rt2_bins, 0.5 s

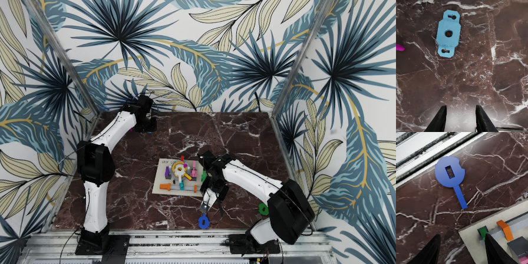R 164 -131 81, -16 17 -97, 48 87 8, 55. L 507 173 124, 39 -3 -92, 5 -100 5, 35. Camera -113 -65 890, 62 -1 -79, -1 -100 1

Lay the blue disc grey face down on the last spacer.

0 121 131 124 126 132 136 100 151 168 120 133 118 128 158
